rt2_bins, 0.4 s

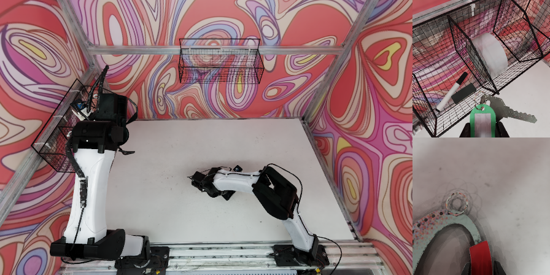R 288 -56 25, 47 -46 -76, -75 -66 -6, 18. L 286 402 404, 49 66 -58, 81 -58 2, 21. Camera -118 59 880, 63 0 -77, -1 -100 0

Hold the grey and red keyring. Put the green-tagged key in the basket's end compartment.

0 128 127 124 129 128 128 172 128 141 122 128 128 151 255
